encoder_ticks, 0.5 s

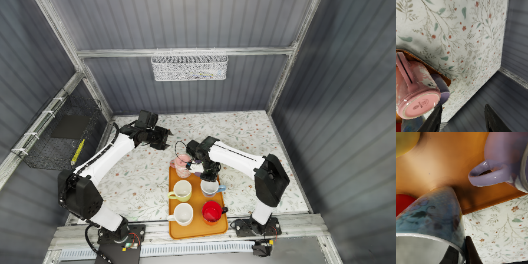R joints 46 98 79 -78 4 -22, 197 -111 117, -5 -14 -99, 93 -36 1, 6. L joints -24 92 81 -42 16 -91, 366 90 209, 41 -49 -77, 74 -32 60, 48. Camera -142 -37 874, 64 -2 -77, -4 -100 -1
2575,3160,2943,1159,2097,1800,6,1773,3089,2971,1567,2233,1013,48

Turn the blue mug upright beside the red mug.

2575,3165,2909,1214,2094,1810,0,1773,3089,2971,1567,2233,1013,47
